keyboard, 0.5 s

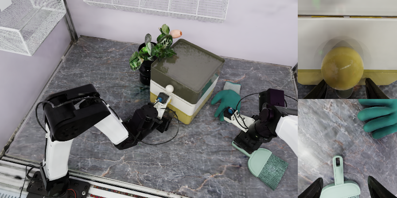R 346 695 335, 0 97 25, 68 -19 71, 70. L 75 716 462, 59 35 73, 78 0 -63, 55. Camera 765, 1 81 58, 100 -1 0

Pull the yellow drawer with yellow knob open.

R> f2 s1 k1 L> f1
